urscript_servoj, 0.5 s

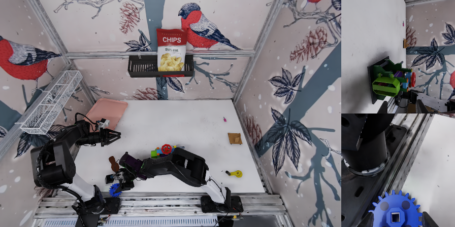R joints 71 126 76 7 -32 -28, 83 232 49, -32 76 -57, 92 40 1, 48. L joints 18 95 60 -57 74 9, 309 232 179, 28 -92 -29, -2 -31 95, 31. Camera -127 -58 881, 64 0 -77, -1 -100 -1
servoj([1.2472, 2.1927, 1.3273, 0.1217, -0.5548, -0.4847]) # right
rq_move(130) # right
servoj([0.3121, 1.6531, 1.0521, -1.0006, 1.2911, 0.1520]) # left
rq_move(174) # left

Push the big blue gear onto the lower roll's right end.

servoj([1.2601, 2.2564, 1.3737, 0.1071, -0.5626, -0.4930]) # right
rq_move(145) # right
servoj([0.3121, 1.6532, 1.0521, -1.0009, 1.2911, 0.1531]) # left
rq_move(175) # left
